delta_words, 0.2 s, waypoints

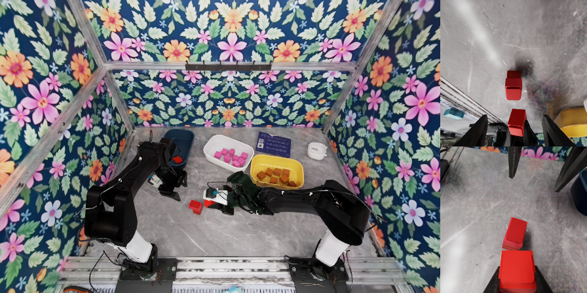R -34 774 370, -81 56 15, 6 -17 98, 31. L -155 742 400, 32 94 -10, 31 0 95, 63. Camera 875, 0 76 65, 100 0 0

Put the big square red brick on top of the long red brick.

R left 17 up 16 away 3 tipnear 1 cw 3 tipleft 6 close 31 L right 0 close 1
